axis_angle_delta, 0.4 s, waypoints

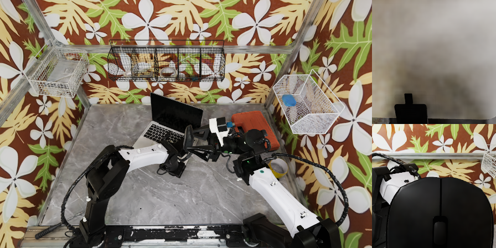R 212 -60 384, 4 99 13, 100 -4 0, 56. L 282 12 15, 14 -3 -99, -44 -90 -3, 64. Camera -119 -42 885, 62 -1 -78, -1 -100 0

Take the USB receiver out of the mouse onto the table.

right position: 0.0 0.0 0.0; rotation: 0.32 -0.95 0.03 0.1; gripper: 1.5
left position: -1.3 0.4 6.5; rotation: -0.74 -0.51 -0.44 14.4; gripper: 6.4
